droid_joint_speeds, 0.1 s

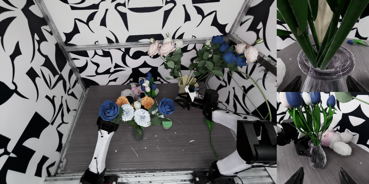R joints -3 92 48 25 -57 -15, 407 -182 213, 56 81 -19, 82 -57 -3, 50. L joints -20 143 80 66 54 -3, 473 -30 96, 24 -97 -2, -97 -24 2, 66. Camera -75 68 824, 67 0 -74, -4 -100 -3

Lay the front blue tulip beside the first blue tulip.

[0.40, 0.38, 0.43, 0.74, -0.06, 0.42, 0.45, 0.00, 0.00, 0.00, 0.00, 0.00, 0.00, 0.32]
